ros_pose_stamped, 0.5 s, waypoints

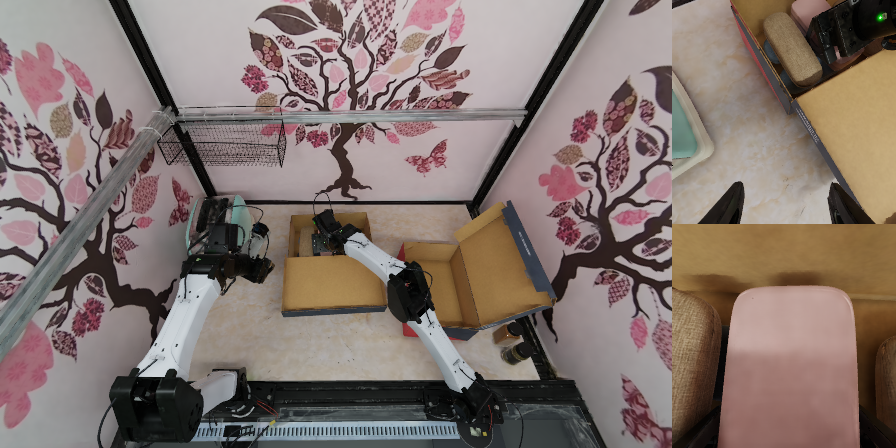R 498 86 51, 53 21 -82, 21 -97 -11, 82. L 310 263 202, 55 -27 -79, -43 -90 1, 54. Camera -102 31 887, 64 2 -77, 4 -100 0
right_pose: {position: {x: 0.4982, y: 0.0859, z: 0.0514}, orientation: {x: -0.950, y: -0.084, z: -0.288, w: 0.083}}
right_gripper: {position: 0.0819}
left_pose: {position: {x: 0.3104, y: 0.2626, z: 0.2025}, orientation: {x: 0.923, y: -0.207, z: 0.314, w: 0.075}}
left_gripper: {position: 0.0543}

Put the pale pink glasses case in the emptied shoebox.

right_pose: {position: {x: 0.4984, y: 0.0841, z: 0.0457}, orientation: {x: -0.951, y: -0.087, z: -0.287, w: 0.076}}
right_gripper: {position: 0.0821}
left_pose: {position: {x: 0.3104, y: 0.2625, z: 0.2026}, orientation: {x: 0.923, y: -0.208, z: 0.315, w: 0.076}}
left_gripper: {position: 0.0550}
